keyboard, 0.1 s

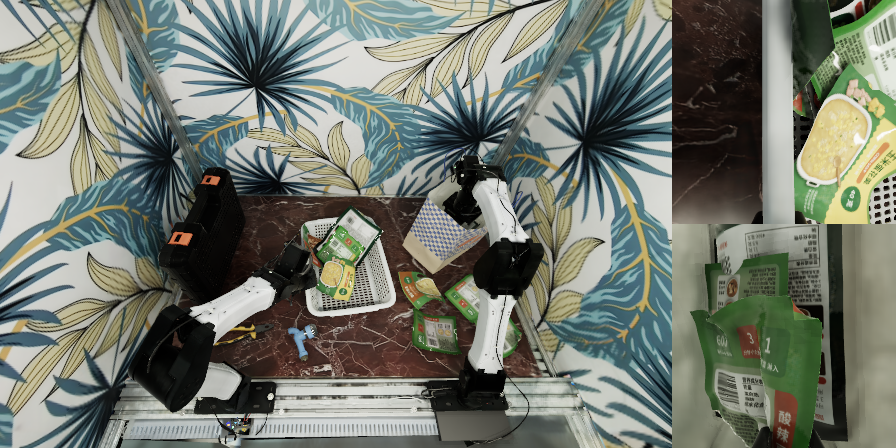R 411 704 581, 16 97 18, 63 4 -78, 14. L -72 787 413, 25 82 52, 92 -36 12, 10. Camera 880, 2 78 62, 100 -2 0

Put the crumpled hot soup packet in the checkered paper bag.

R> f4 s1 x14 L> x10
